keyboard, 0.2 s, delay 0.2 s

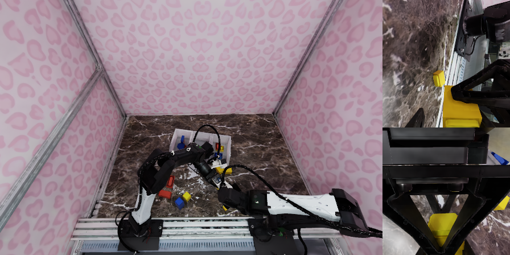R 141 797 264, -29 75 59, 75 -20 63, 31. L 122 801 282, 62 50 -61, 22 -85 -48, 53. Camera 889, -1 77 64, 100 1 0

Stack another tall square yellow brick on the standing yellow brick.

R> x31 L> r1 x40
